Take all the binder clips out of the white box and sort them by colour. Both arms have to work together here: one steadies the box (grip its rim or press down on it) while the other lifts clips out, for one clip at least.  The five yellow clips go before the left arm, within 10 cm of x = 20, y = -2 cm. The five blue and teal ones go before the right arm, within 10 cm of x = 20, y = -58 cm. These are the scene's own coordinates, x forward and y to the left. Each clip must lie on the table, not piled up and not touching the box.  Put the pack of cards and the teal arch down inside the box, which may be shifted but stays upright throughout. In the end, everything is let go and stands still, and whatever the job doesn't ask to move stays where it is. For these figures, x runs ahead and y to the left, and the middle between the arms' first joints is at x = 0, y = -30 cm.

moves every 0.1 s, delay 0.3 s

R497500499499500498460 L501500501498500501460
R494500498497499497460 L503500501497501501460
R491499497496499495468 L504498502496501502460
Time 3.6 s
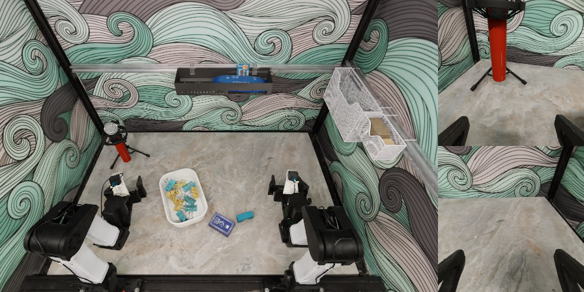C548 R564691379511513599599498490094 L405692377482512598598495519094

R490498497496499494489 L505494503497502503481
R486500495493500491494 L508493506494503504490
R484502494490500488500 L510494507491504505500
R478501492487499484500 L514495508487506507500
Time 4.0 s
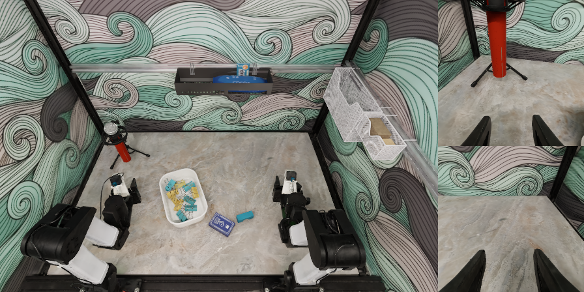C548 R561690378509515599600495492044 L406694377482516597598497519037

R475501492484498480500 L516499507483507509500
R473506490481498478500 L517505506480508510500
R474511487478498476500 L518508505478510511500
R476514485477497475500 L519509503477511511500
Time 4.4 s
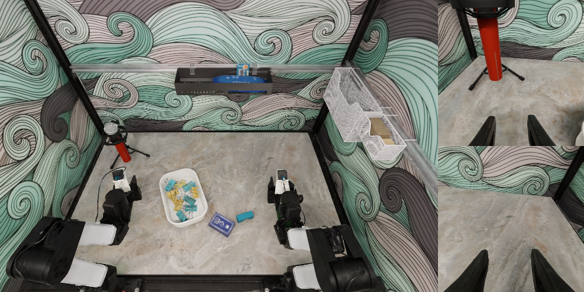C548 R552688376506521598599484498044 L408690379485522596599502515036

R477514484477497475500 L519507503478512510500
R477512484478496475500 L520504502479513509500
R477510484479494475500 L519503502479514509500
R477508483480493476500 L520501501480515508500
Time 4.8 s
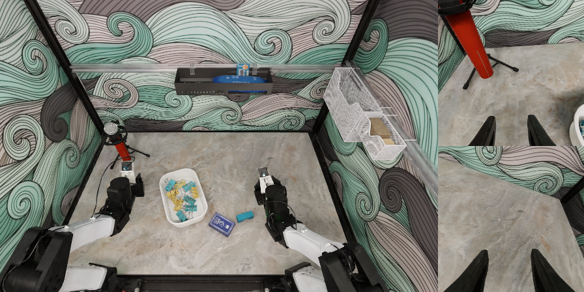C548 R540688373503536593593465510044 L413691382490540591599513505036

R477508483480492476500 L521501501481516508500
R476509483480491476500 L521504501480517507500
R476508483480490476500 L521506500480517507500
R477507482481489477500 L521504500481518506500
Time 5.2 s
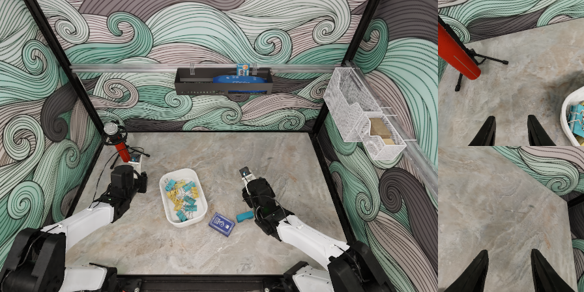C548 R529688370502551586583451527044 L418689384497554584597520491036

R476506482481488478500 L521502500482518506500
R476506482482486479500 L522501500483519505500
R475505482482485479500 L522501500483520504500
R475505481481484480500 L522500499484521503500
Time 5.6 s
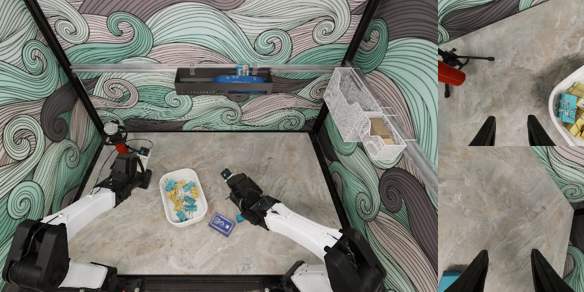C548 R518688366502565576568443547044 L423690386505568573594523473036

R473505480481482482500 L522500498484521502500
R472505479481481483500 L522499498484521501500
R472506478481480483500 L521499498485521501500
R471505478480479484500 L521499498485522500500
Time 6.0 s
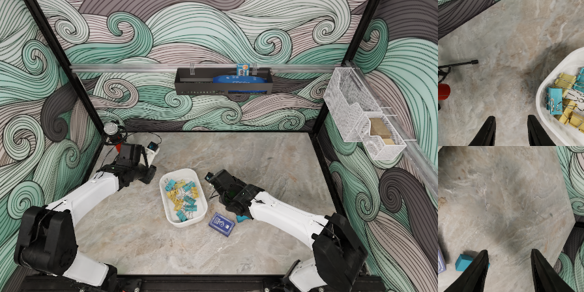C548 R507687363503575566550442565044 L429689388513579560586521454036

R471505478480478485500 L520499496485522499500
R472505477480477486500 L521499496486523498500
R472506476481477486500 L521498495486523497500
R472506476481476487500 L521498494487523496500
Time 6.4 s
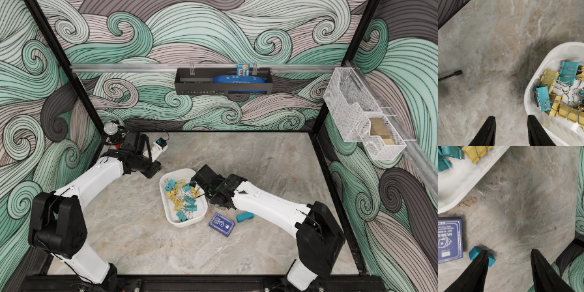C548 R496687360501585553529449581044 L435688391523586546576514436036

R472506476481475488500 L520498495487523495500
R472505476480475489500 L520498494487523494500
R473505475480474489500 L519499494487523494500
R472506474480474490500 L518502494487522493500
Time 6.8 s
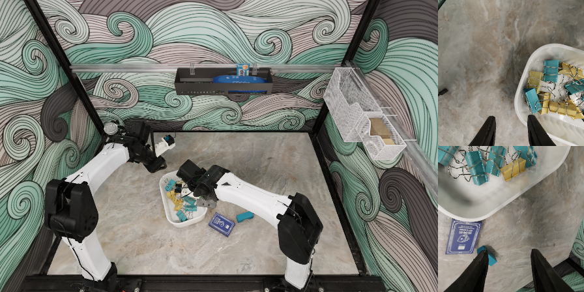C548 R484687356498592540507460591044 L441688393532589531561506421036

R473508472480473490500 L517505494488521492500
R478515475481477490500 L515510493489518492500
R484521478483481490500 L512512493490514493500
R493521481486486490500 L509510493492510494500
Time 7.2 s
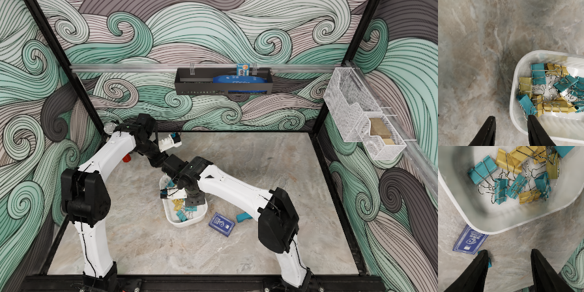C548 R472686354495596526483473595044 L446688395540590516544496410036

R498521484489490491500 L506508495495507495500
R500518486491493492500 L504506496496505495500
R501516489493495493500 L503505497497503496500
R501514490494496494500 L503506498497502496500
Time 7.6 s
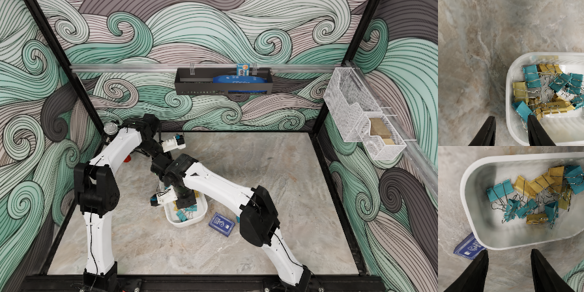C548 R466691352497599516469484594044 L449693395544589505534489407036

R502513490494497494500 L502506498497501496500
R502513490494497495500 L502507499497501496500
R501513491495497495500 L502509499497501497500
R501515491495497495500 L502512498497501497500
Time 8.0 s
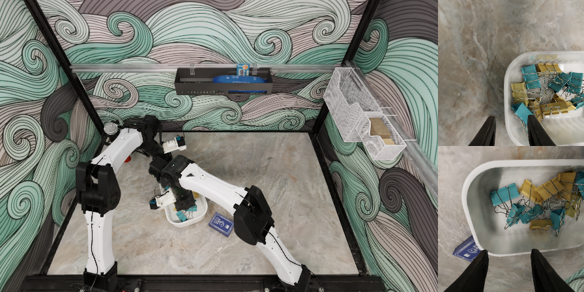C548 R465694351500599513467488594044 L449694395545589505532489406036

R501514492495497495500 L502512498496501497500
R501512492495498495500 L502509497496501497500
R501508492496498496500 L502507497497501497500
R503506491496498496500 L502504497497501497500
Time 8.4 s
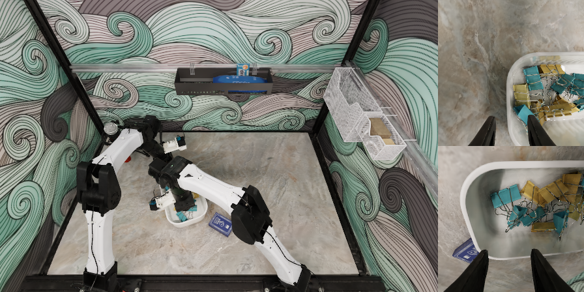C548 R465696351501599512466489594044 L449695396545589505532489406036

R504505490496498496500 L502503496497501497500
R504505490496498496500 L501503495497501497500
R503505491496498496500 L501503495497501497500
R503504494497498497500 L501503495497501497500
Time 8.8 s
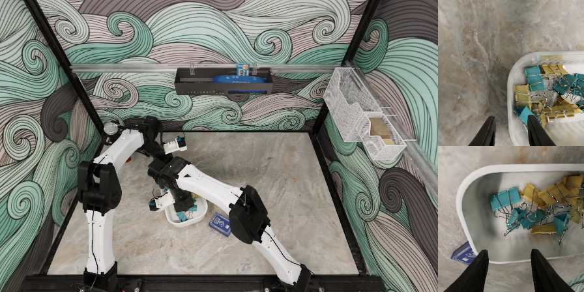C548 R464697352501599511466490594044 L449696396545589505532489406036

R502503497 L500503496497500498500
R502500499 L500503497
L500503497
L500502497
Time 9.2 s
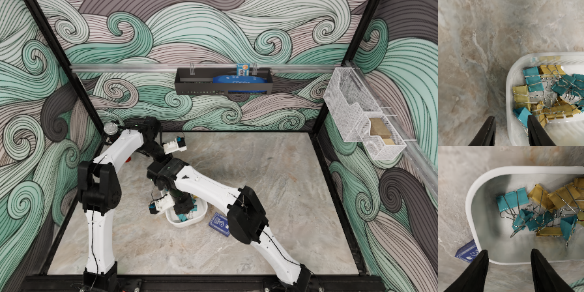C548 R465698349505600508464494593044 L449696396548588504531487406036

hold
hold
hold
hold
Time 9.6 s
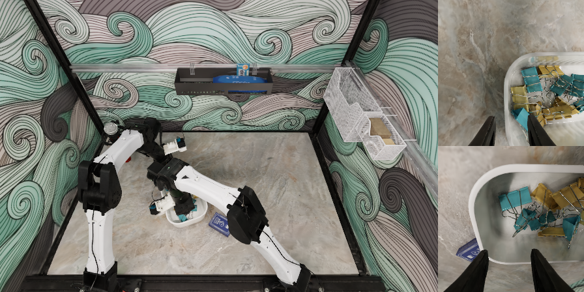C548 R465699349505600508464494593044 L450697395548588502531485406036

hold
R498508503500500499500 L499506502
R497516506501499498500 L497514502
R498527506500499496500 L497521502
R500532506500498495500 L497523503
R502531505501498495500 L499519506503499500500
R504527505501499496500 L500515507504499500500
R503522505502499497500 L500512508504500500500
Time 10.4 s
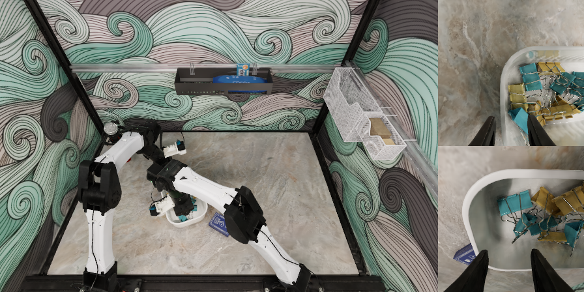C548 R464704350507600507463497593044 L449702394548588500531482407036

R501518506 L501509508504500500500
R501517505 L501508507504500500500
R502517505 L500510505
R503516504 L500509504
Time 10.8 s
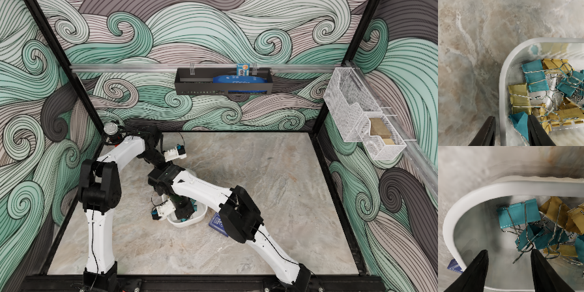C548 R465710350509599506462498592044 L449707394548588501531483407036

R501515505502500499500 L500508505
R499514505502500500500 L501508505
R498510506 L501508504
R499507505 L500505504
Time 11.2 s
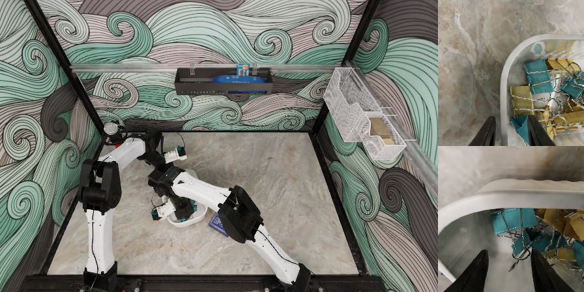C548 R464712351509599507461497592044 L449709394548588501531484406036

R501506504 L501504504
R502506503 L501503504
R502506503 L500502504
R503506503 L500502504
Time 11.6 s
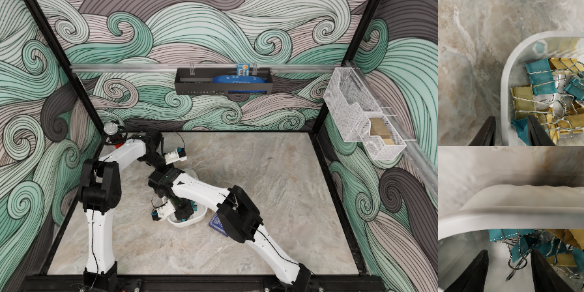C548 R463714351508599508461495592044 L449711394548588502531484406036

R503506502 L500502503
R503504501 L500502503
R502502501 L500501503
hold
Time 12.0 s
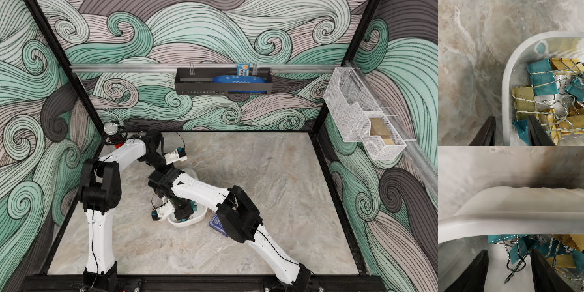C548 R463715351508599508461495592044 L449711394548588502531485406036

hold
hold
hold
hold
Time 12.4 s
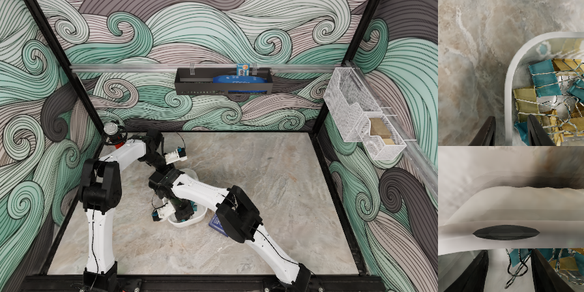C548 R463715352508599509461495592044 L449711395548588503531485406036

R500499500500500500460 L500500500500500501464
R500499500500500500460 L500500500500500501464
R500499500500500500477 L500500500500499501484
R500501500500500500482
R500501500500500500482
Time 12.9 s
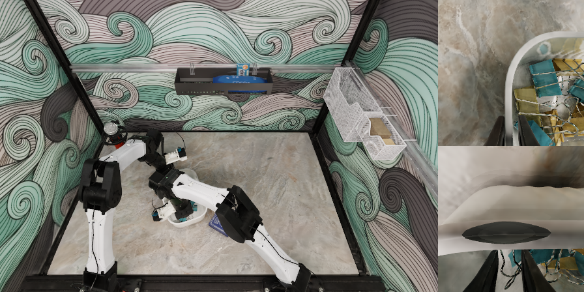C548 R463715352508599509461495592019 L449711395548588503531486406003

R500501500500500500482
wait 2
R500492499500500501490
R500483499501500503490
R500469498503500505490
R500454497504500508490
R500449498505500509490
R499438499506500511490
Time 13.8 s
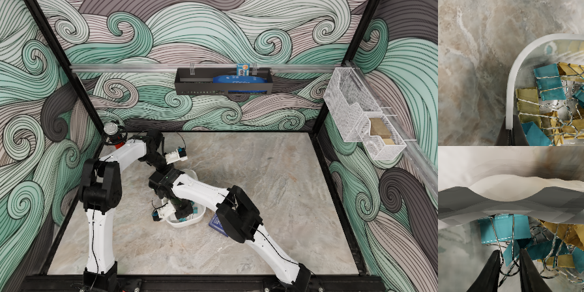C548 R464715351509599509461495592019 L449711395548588503531486406003

R499436498506500511490
R501438497505500510490
R500436497505499510490
R500433497506499511490
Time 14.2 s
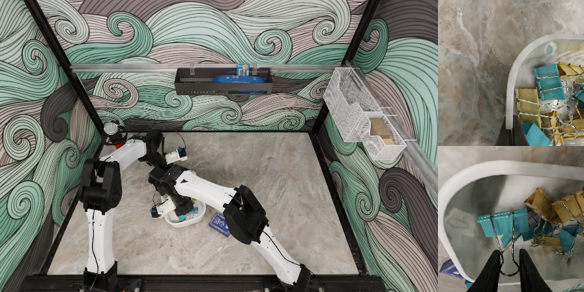C548 R464704351502599513461489592019 L449711395548588503532486406003

R500433496506499512490
R512436494505502511490
R522440492503504511490
R525448491502505509490
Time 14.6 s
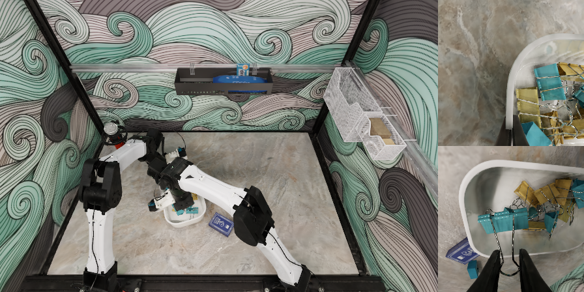C548 R463690352495598517462482591019 L449711395548588503532486406003

R533464491499507507490
R540479492497510505490
R542489492496511504490
R540489493497512505490
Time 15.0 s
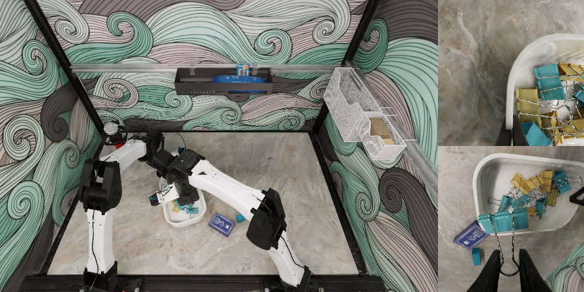C548 R470677349490597520465477591019 L449711395548588503532486406003

R537486494498512507490
R535486494498511507490
R537487494498512507490
R537489494498512506490
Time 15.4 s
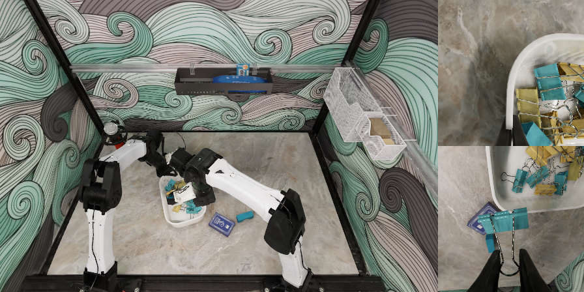C548 R486679347496599515474485595019 L449711395548588503532486406003

R536490493498511506490
R537491493499511505490
R538491492499511505490
R537492492499511505490
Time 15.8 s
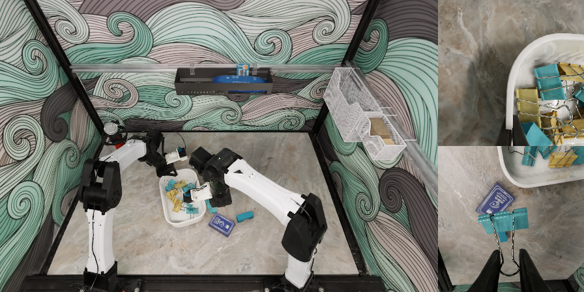C548 R499680345498599511485489598019 L449711395548588503532486406003

R537492492498511504490
R538493492498511504490
R538495491498510503490
R540495489498510502490
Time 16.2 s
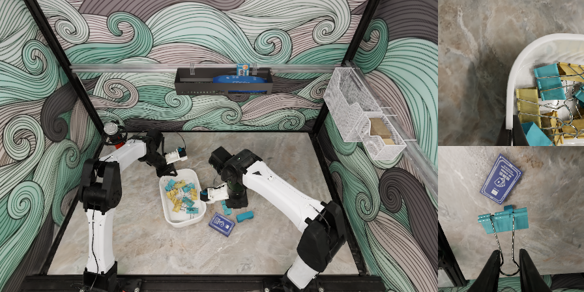C548 R513680344500600509497491600019 L449711395548588503532486406003

R540495488498509502490
R539495489498508502490
R540496488497508501490
R540497488497508501490
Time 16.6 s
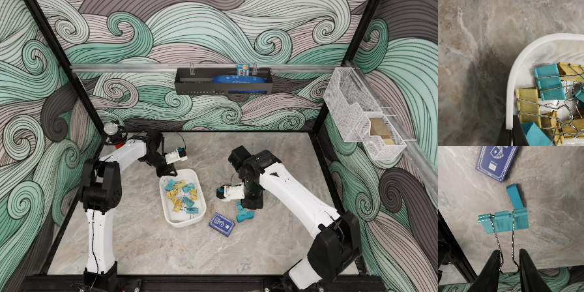C548 R526681343502600506510494599019 L449711395548588503532486406003

R539498487497507501490
R540498487498507501490
R540497487498507500490
R538497488498507500490
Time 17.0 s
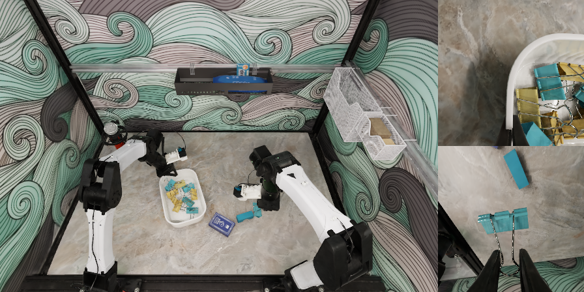C548 R541683341504600502522497597019 L449711395548588503532486406003

R524496490499503500490
R521496490500502499490
R520496491500502499490
R522496491500503499490
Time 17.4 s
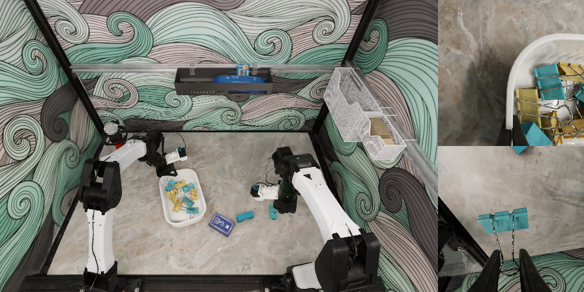C548 R554684339505600498533501594019 L449711395548588503532486406003

R521496492500503499490
R516496492500502499490
R510495493
R508495493
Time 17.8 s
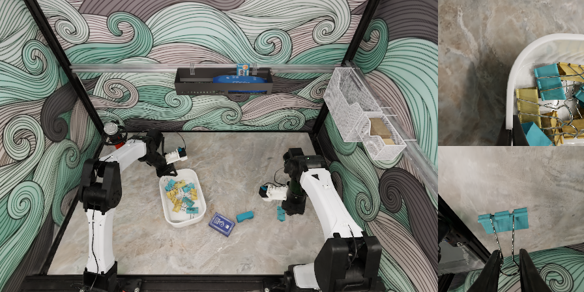C548 R560684338506600496536501593019 L449711395548588503532486406003

R507495493501501500490
R509495493
R509494493501502499490
R509494494
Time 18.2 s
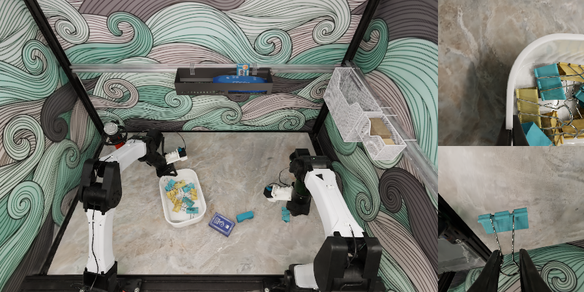C548 R563685338506600495537502593019 L449711395548588503532486406003

R507494494
R504494494
R502494494
R501494495
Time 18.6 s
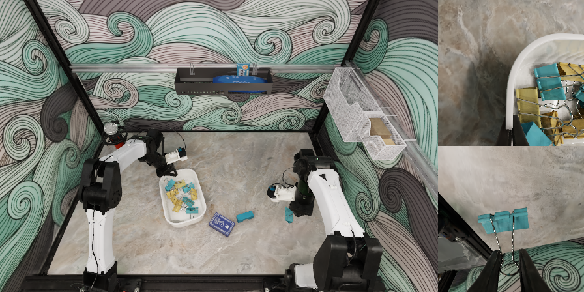C548 R566685337507600495539502592019 L449711395548588503532486406003

R500494495
R500494495
R500495495
R500497496
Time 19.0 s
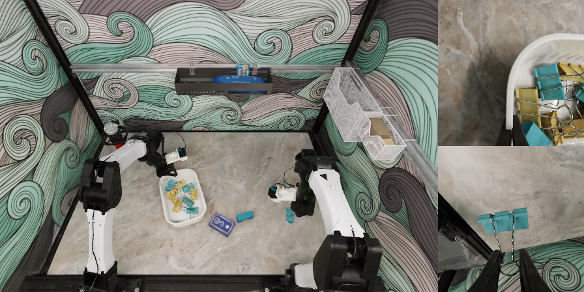C548 R566685337507600495539502592019 L449711395548588503532486406003

R500499498
hold
hold
hold
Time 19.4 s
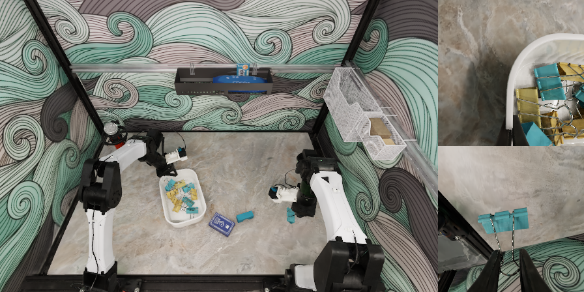C548 R566683336507600496539501592019 L449711395548588503532486406003

hold
R503509501500500497490
R505518501500499494490
R504532503499499492490
R503536507500499492490
R501533511502499493490
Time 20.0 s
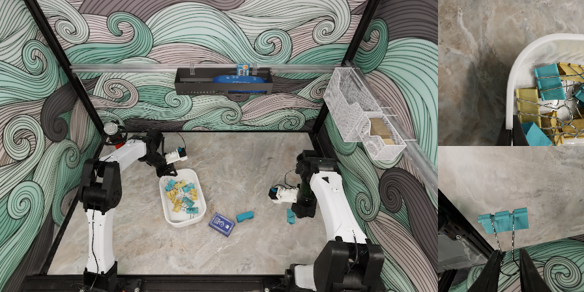C548 R566686335508599494539503592019 L449711395548588503532486406003

R499529513504500495490
R497525514505501497490
R495522513504501498490
R495518512504501499490
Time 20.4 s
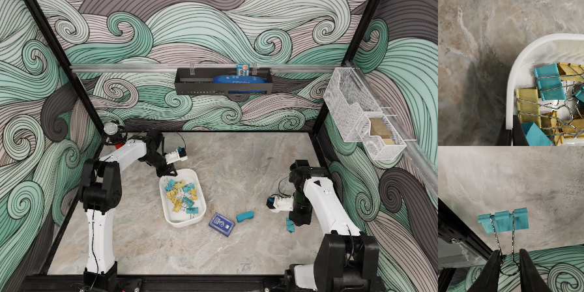C548 R567697333514598490537504593019 L449711395548588503532486406003

R495516510503501499490
R496513509503501499490
R496512508503501499490
R496512507
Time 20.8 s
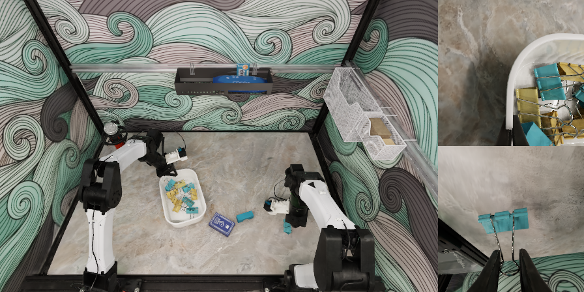C548 R566702334515598491537502593019 L449711395548588503532486406003

R496512506
R496509507503501499490
R496507508504501499490
R496505507504501499490
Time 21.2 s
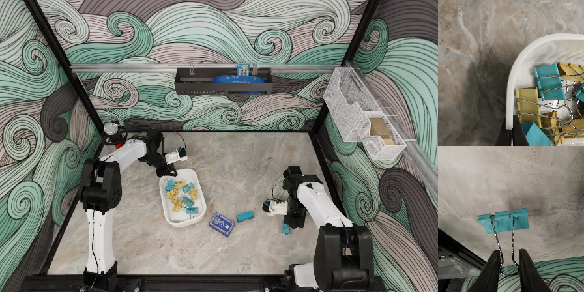C548 R565705335515599492537501593019 L449711395548588503532486406003

R497504506503501499490
R498503506
R498502505
R498502505
